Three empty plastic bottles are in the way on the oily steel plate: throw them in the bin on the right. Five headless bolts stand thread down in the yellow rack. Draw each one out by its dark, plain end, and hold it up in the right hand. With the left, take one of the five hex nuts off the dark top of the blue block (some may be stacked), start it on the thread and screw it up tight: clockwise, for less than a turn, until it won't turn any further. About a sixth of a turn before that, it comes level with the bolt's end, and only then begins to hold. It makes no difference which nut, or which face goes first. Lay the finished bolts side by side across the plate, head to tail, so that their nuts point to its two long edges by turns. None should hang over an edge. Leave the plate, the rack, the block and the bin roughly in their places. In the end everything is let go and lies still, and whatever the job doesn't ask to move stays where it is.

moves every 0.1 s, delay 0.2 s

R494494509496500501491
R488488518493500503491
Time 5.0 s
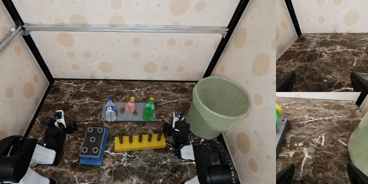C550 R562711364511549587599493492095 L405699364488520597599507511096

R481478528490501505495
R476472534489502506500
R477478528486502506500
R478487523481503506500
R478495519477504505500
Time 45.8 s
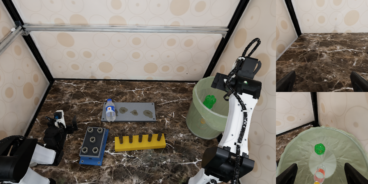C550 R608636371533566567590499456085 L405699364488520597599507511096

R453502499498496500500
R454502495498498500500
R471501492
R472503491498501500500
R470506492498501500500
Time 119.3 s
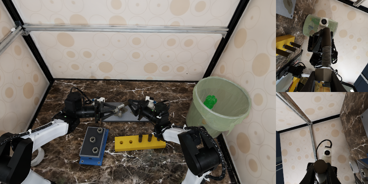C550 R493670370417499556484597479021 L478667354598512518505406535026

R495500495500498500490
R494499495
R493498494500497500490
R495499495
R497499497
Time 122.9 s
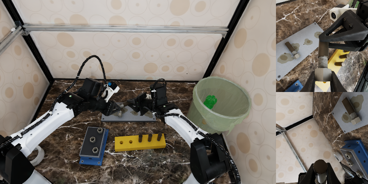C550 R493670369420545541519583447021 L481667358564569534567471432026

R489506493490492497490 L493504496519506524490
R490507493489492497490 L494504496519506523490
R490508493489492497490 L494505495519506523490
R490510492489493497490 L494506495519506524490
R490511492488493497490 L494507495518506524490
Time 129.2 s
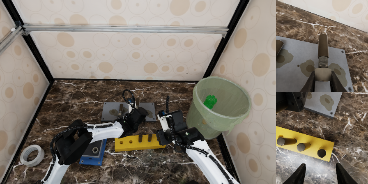C550 R537690334481586547594502535055 L506704380515549586595467502026

R501501496 L492536492494501507490
R501500496 L492537491494502507490
R501500497 L491538490494502508490
L491540490493502508490
L491541490493502508490
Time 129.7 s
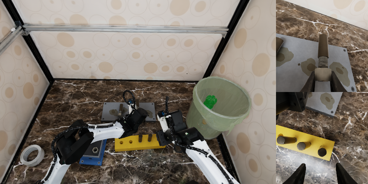C550 R537690333481587546593501536055 L506706379514551585595469503026

L492540490493502508490
L492537490493502508490
L492534491494502507490
L492532491494502507490
L492531492495502507490
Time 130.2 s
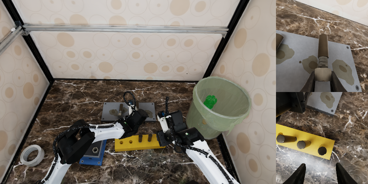C550 R537690332481587545593501536055 L506709379514553584595470503026

L492531492495502507490
L493528492495502506490
L495520495497501505490
L498507498
L498506498
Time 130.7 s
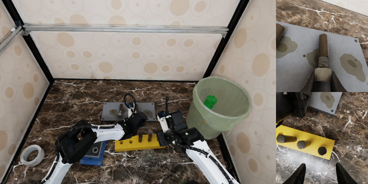C550 R537690332481587545593501536055 L504715377512556582597474503026

L498506498
L498506498
L498506499
L498505498
L498505498
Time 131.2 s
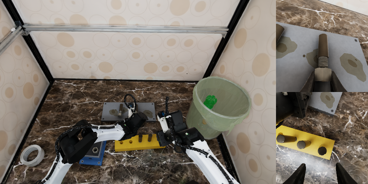C550 R537690332481587545593501536055 L504715377512556582597475502026

L498505499
L498505499
L498505499
L498504499
L498504499
L498504499
L498504499
L498504499
L498504499
L498504499
L499504498
R499500500500500500477 L499503498499500500518
R500500500500500500477 L499503498499500500518
R500500500500500500487 L498503499499500500514
L498504498
L498504498
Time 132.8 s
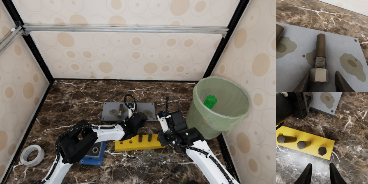C550 R537690332481587545593501535033 L504715377512555582597475502042

L499504498
L499504498
L499504497
R497498500500496497500 L498491497
R495497500500492494500 L497477497497501501500
R492496499499487490500 L488468491492503503500
R492500497497484487500 L481458485488505504500
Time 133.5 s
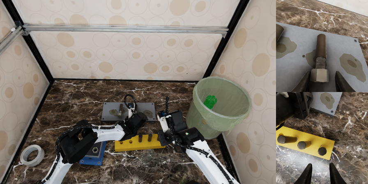C550 R537690332481587546593501536033 L505715377513555582597475502043

R495504496496485486500 L482453485488506502500
R496505495496484485500 L477452484487507502500
R496504494496483484500 L473458481484509503500
R497504494496484485500 L477468482485509504500
R497504494496484484500 L475470479484510504500
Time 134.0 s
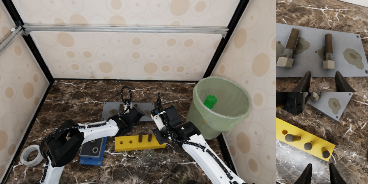C550 R533686334483589543585491551033 L497707372511568573598482502043

R497505494495483483500 L474469476484511504500
R498506494495485485500 L478468479486510502500
R498506494495484484500 L476466478486510502500
R498506493495483483500 L474467476485511502500
R498506493496484484500 L477472478487510502500
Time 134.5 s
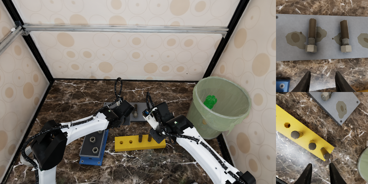C550 R529684334489592539572481566033 L484702365509583555600491497043

R498506493496483484500 L473475475486510502500
R499507493495483482500 L471477473484511502500
R499506494495485484500 L475478476486510502500
R498507494495484483500 L473479475486510502500
R500508493495483482500 L472482473485511502500
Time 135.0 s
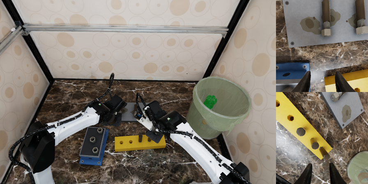C550 R526683334495593536555473579033 L472699357507593536599497490043

R500508493496484483500 L475483475487510501500
R500509494495484483500 L472485474485510501500
R500509493495483482500 L470488471484511502500
R500509494495484483500 L474489473486510502500
R499510494495482481500 L483488480491507500500
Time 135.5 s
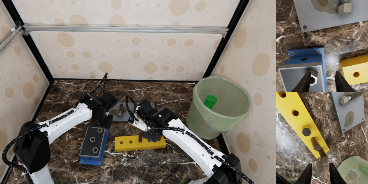C550 R523683334502594534536468588033 L461699350503598517598501482043

R499511494495480479500 L493486486495505499500
R497512494495478477500 L498487490498504498500
R498513493495477477500 L499487493499503497500
R500513493495477476500 L500487495500502497500
R501513494495477475500 L500487495500501497500
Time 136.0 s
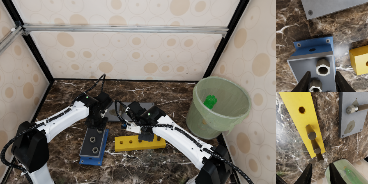C550 R518684334510594533510466594032 L455700346499600507597503476043

R500513495496476475500 L500488496
R501514495495476475500 L500492498
R502514495495476474500 L500496500
R502513496496476474500 L501498502
R502514496496475474500 L501498503
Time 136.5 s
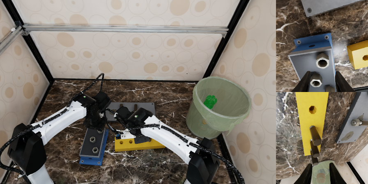C550 R513686333519592535481469593032 L455697344502600507597500475043

R502514496496475474500 L501498503
R503513497496477474500 L501499503
R504512497496479476500
R506511497496482478500
R507510497496483479500
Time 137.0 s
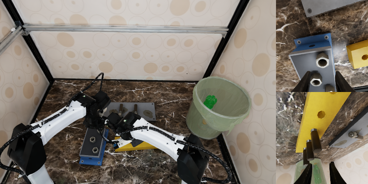C550 R509690334528587540448478583032 L455696344502600507597500475043

R506510497497483479500
R505511497497482478500
R506510497497486481500
R509508498497491485500
R510506498498494487500
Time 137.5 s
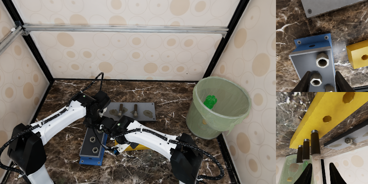C550 R506692333532583545431488572032 L455696344502600507597500475043

R511505498498496489500
R511506498498497489500
R510506497498497490500
R510506496497497491500
R509504496498498493500
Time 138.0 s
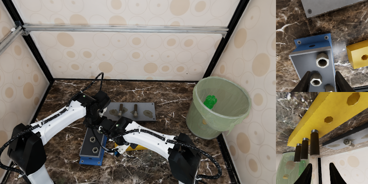C550 R506693334534582546428492568032 L455696344502600507597500475043

R507502496498499495500
R506503497499500496500
R504503498
R503503498
R502502499
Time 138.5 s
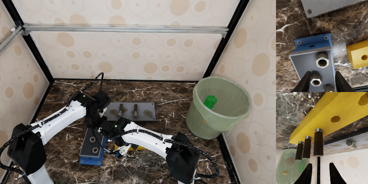C550 R508693333538580545426497567032 L455696344502600507597500475043

R501502499
hold
hold
R501507502 L501510501
R503514503 L501518502501498500500
R502513504501500500500 L500518501
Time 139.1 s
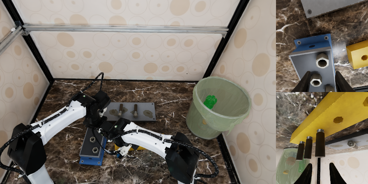C550 R509694333540580545426499567032 L455696345502600508597500475043

R500512507 L499522498
R498511508502500502500 L499521498
R499512508 L499521497
R499510508 L498519496
R499509508 L498514496
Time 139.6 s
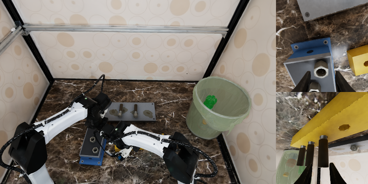C550 R510698332541580545425501567032 L456700346503600509597499475043

R498508508 L498510496
R499509508 L498508496
R499509508 L497508494
R500508508 L497508493498498501500
R499505507 L496508493497498501500
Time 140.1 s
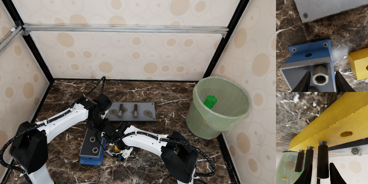C550 R511703333541580545425501567032 L456703347504599510597499475043

R498503507 L497506494
R498501506 L499502497
R499501505 L499501498
R499500505 L499501498
R499500505 L499501498
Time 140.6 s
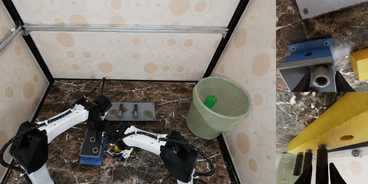C550 R511704334541580545425500567032 L456705345503600509597499476043

R499500504
R499500503
hold
hold
hold
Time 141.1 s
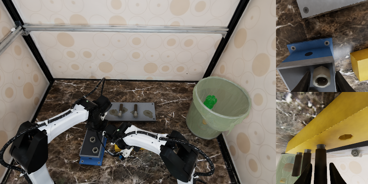C550 R511704335540580545425500567032 L455705345503600508597499477043

hold
R500500500500500500482 L500500500500500500477
R500500500501500500482 L500500500500500500477
R500500500501500500491 L500500500500500500487
R500500500501500500494 L500500500500500500494
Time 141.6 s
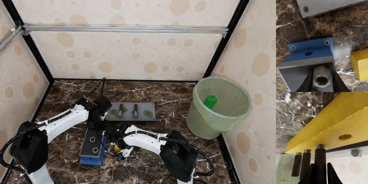C550 R511704335540580545425500567023 L455705345503600508597499477030

R500500500501500500494 L500500500500500500494
R500500500501500500494 L500500500500500500494
R500500500501500500504 L500500500500500500504
hold
hold
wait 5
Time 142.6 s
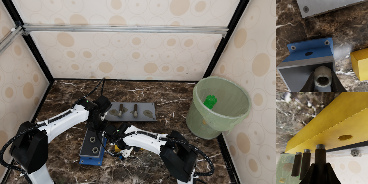C550 R511704335540579546425500566021 L455705345503600508597499477026

R501492505503500500500 L500492500
R503484509507500499500 L500484500
R503483508506500499500 L502478501500497495500
R503481508506499499500 L505472504501495490500
R503478508506500499500 L508472506502492485500
R503474508506500499500 L510471506502491482500
R503469507506500499500 L513470506503491480500
R504463507506500499500 L514471506503491479500
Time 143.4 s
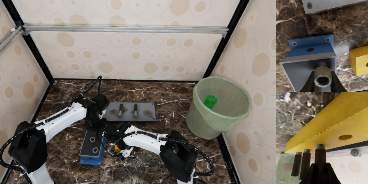C550 R511704335540579546425499566021 L454703344507600504598494483026

R504456507506500499500 L515473506504491478500
R504450507506500499500 L516475506504491478500
R503448509506500504500 L516477505503491478500
R503448511505501508500 L516477506503491478500
R501451514504502516500 L516476507504491478500
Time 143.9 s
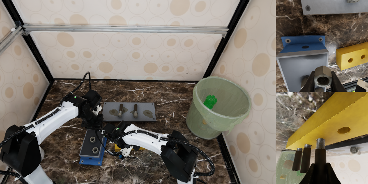C550 R511701335541579546425501566021 L456697345527596504596474496026

R498453517503502523500 L516475507504491478500
R494456520503502528500 L517474507504491478500
R489460519502502531500 L517473508505491478500
R484466516500500532500 L516473508505491478500
R481471513499498533500 L516472509505491477500
